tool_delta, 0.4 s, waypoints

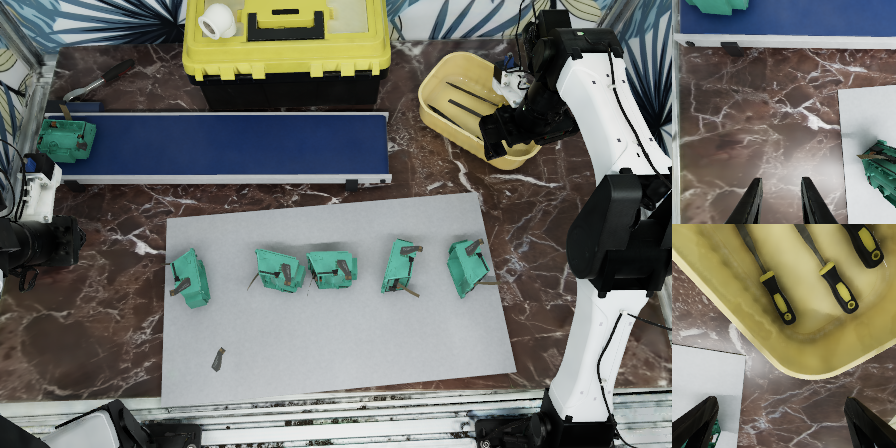R 300 760 463, 2 100 5, 96 -3 29, 92. L -391 728 286, 1 91 42, 100 -1 1, 31. Camera 871, 0 92 39, 100 0 0

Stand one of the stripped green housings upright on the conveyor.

R463472480515495543501 L500500500500500500501
